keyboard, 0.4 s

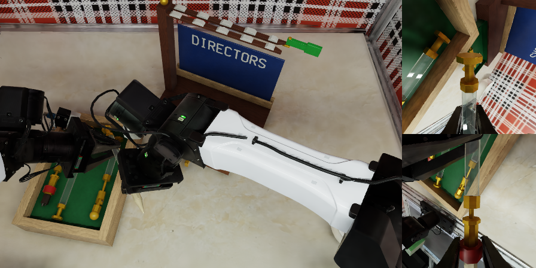R -108 592 204, -47 87 -13, 83 49 28, 24. L -164 624 298, 75 60 28, 42 -76 49, 14. Camera 755, 2 88 47, 100 -3 0

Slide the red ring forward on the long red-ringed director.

R> a4 f1 w7 i1 e1 x5 L> x14
